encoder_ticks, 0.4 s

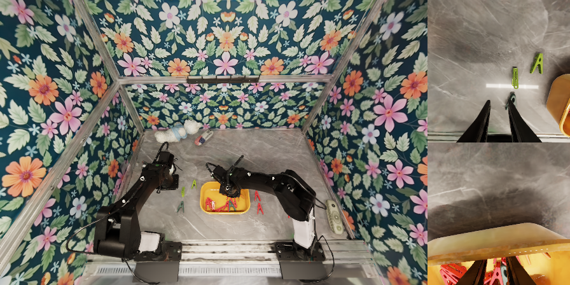R joints 52 115 76 -44 10 64, 266 -17 30, 21 -1 -98, -21 -98 -4, 28. L joints -8 79 53 -52 -1 -9, 267 276 103, 19 0 -98, 3 -100 0, 27. Camera -109 54 904, 63 1 -77, 0 -100 -1
2636,3351,2909,1553,2165,2773,28,1956,2946,2650,1459,2035,1949,27

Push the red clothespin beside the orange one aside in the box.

2630,3383,2922,1545,2168,2759,26,1956,2946,2650,1459,2035,1949,27
